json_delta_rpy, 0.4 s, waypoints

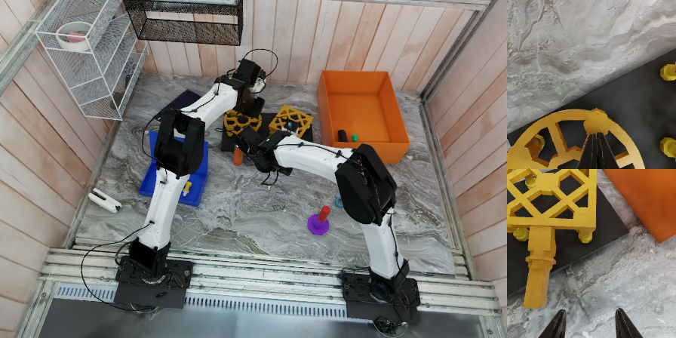R 361 -35 81, 60 -32 -73, -44 -90 3, 42. L 550 78 78, 48 -21 -85, -40 -92 0, 0. Camera -186 33 894, 52 3 -85, 7 -100 1

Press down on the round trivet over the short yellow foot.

{"right": {"position": {"x": 2.3, "y": -4.5, "z": 10.7}, "rotation": {"roll": 1.0, "pitch": -2.0, "yaw": -1.2}, "grip": 0.45}, "left": {"position": {"x": 4.2, "y": -0.4, "z": -17.0}, "rotation": {"roll": -0.4, "pitch": -0.9, "yaw": 0.9}}}
